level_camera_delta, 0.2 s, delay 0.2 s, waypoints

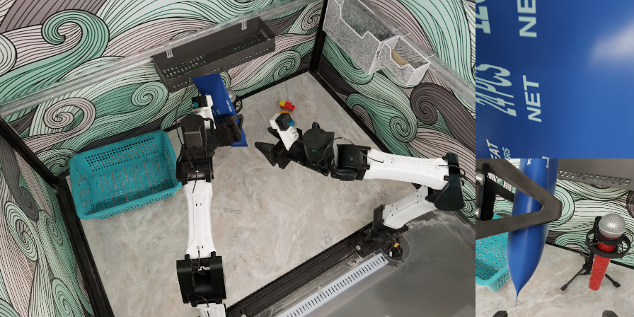R 70 830 582, -77 25 59, 61 1 79, 55. L -33 818 637, 45 28 85, 81 -54 -25, 79. Camera 1189, -1 85 53, 100 1 0

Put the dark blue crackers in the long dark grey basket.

R485494500501501509501 L504473522516500497489
